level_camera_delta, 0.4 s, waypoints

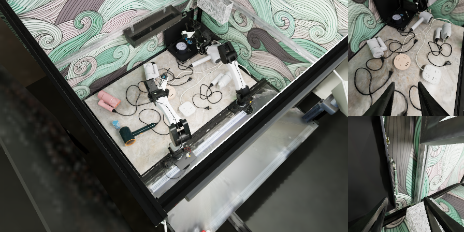R 121 1152 1369, -60 -40 69, 26 -91 -31, 71. L -47 1170 775, 28 68 68, 93 0 -37, 44. Camera 1401, 1 89 45, 100 -1 0

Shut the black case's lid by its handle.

R499520504495500497499 L500500500500500500501
